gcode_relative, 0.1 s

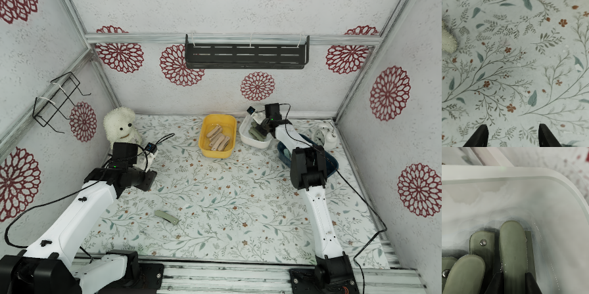R 686 -172 30, 76 13 -64, 56 -63 54, 22. L 297 292 137, 56 -2 -83, -33 -92 -21, 45. Camera -102 6 792, 63 3 -77, 3 -100 -1

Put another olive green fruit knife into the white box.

T1 G91 G1 X0.0 Y0.0 Z0.0 A0.0 B0.0 C0.0 S0.0
T2 G91 G1 X0.0 Y0.0 Z0.0 A0.0 B0.0 C0.0 S46.0
